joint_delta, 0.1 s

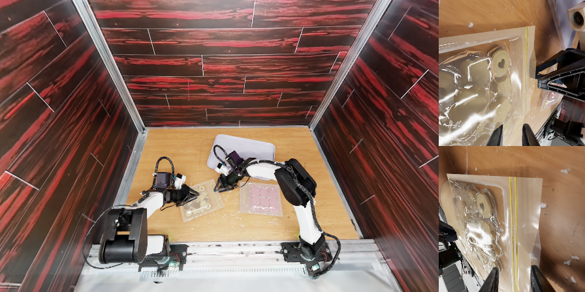R joints 38 124 80 -26 -45 28, 277 69 28, -26 70 -67, 21 -64 -74, 27. L joints -1 77 27 -14 48 -30, 239 176 53, 26 -75 -60, 18 -58 80, 16. Camera -120 70 885, 62 -1 -78, -2 -100 0

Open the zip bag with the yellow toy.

R502500498508498504490 L488510493509466477501
